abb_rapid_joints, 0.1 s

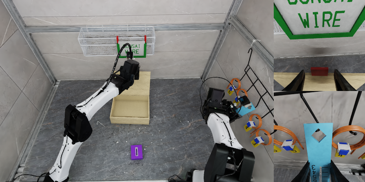R joints -17 78 53 -18 58 43, 278 -540 235, 13 -92 -36, -99 -11 -8, 38. L joints -38 136 135 -27 -32 -14, 570 -25 270, 92 -4 -40, -5 -100 -2, 56. Camera -129 -58 885, 65 0 -76, -1 -100 -1
T_ROB_R: MoveAbsJ [-16.9,77.5,52.9,-17.6,57.6,42.6], vmax, fine, tool0;
T_ROB_R: g_MoveTo 37.5;
T_ROB_L: MoveAbsJ [-37.8,135.9,134.8,-26.6,-32.1,-14.2], vmax, fine, tool0;
T_ROB_L: g_MoveTo 56.3;

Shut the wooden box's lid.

T_ROB_R: MoveAbsJ [-18.0,77.3,52.1,-14.5,55.2,40.6], vmax, fine, tool0;
T_ROB_R: g_MoveTo 0.0;
T_ROB_L: MoveAbsJ [-36.9,138.7,138.2,-27.8,-30.1,-13.3], vmax, fine, tool0;
T_ROB_L: g_MoveTo 56.9;
